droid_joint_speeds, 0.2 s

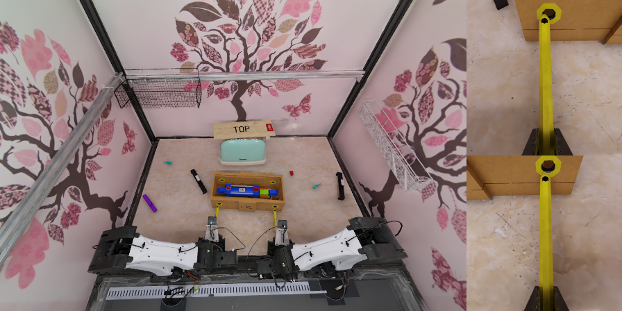R joints 95 86 41 -54 44 104, 98 -110 58, 70 -6 -72, -9 -100 -1, 12. L joints -89 66 27 -48 -45 -84, 120 153 61, 71 -4 -70, -7 -100 -1, 12. Camera -128 71 888, 64 -1 -77, -2 -100 -1

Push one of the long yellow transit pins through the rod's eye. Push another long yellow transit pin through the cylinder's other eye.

[-0.09, -0.04, -0.03, 0.08, 0.01, -0.13, 1.00, 0.01, 0.00, 0.00, 0.01, 0.00, 0.01, 0.99]
